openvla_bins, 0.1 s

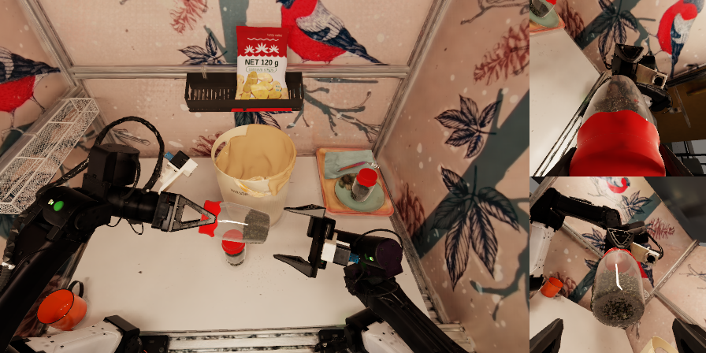R 42 117 533, -95 -22 -20, 22 -97 2, 93. L -115 81 510, 94 24 23, 26 -11 -96, 65. Camera 841, 1 -67 -74

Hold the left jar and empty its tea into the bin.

128 128 128 128 128 128 255 128 128 128 127 129 128 67
